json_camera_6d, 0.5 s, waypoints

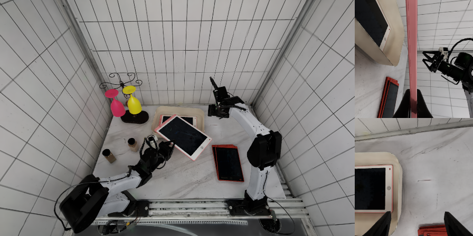R 240 -29 915, 2 15 99, 99 10 -3, 71. L -19 131 801, 61 -52 60, 12 -68 -72, 5. Camera 892, -1 -63 -77
{"right": {"position": [0.240, -0.029, 0.915], "rotation": [0.100, -0.984, 0.147, 0.995, 0.096, -0.035], "gripper": 0.071}, "left": {"position": [-0.019, 0.131, 0.801], "rotation": [-0.787, -0.507, 0.353, 0.118, -0.684, -0.720], "gripper": 0.005}}

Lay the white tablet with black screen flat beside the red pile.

{"right": {"position": [0.240, -0.029, 0.915], "rotation": [0.102, -0.984, 0.146, 0.995, 0.098, -0.035], "gripper": 0.071}, "left": {"position": [-0.061, 0.224, 0.793], "rotation": [-0.274, -0.756, 0.594, 0.257, -0.653, -0.713], "gripper": 0.000}}
